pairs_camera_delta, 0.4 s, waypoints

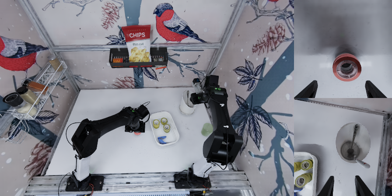R 299 7 836, -12 11 99, 98 -17 14, 32. L -76 217 890, -1 52 86, 100 4 -1, 74. Camera 886, -1 -64 -77

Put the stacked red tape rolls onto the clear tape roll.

R: position x=+0 y=+0 z=+0 rotation rx=-0.1 ry=+0.0 rz=-0.1 grip=-1 | L: position x=-22 y=-4 z=-41 rotation rx=+1.1 ry=+0.5 rz=-0.5 grip=+1
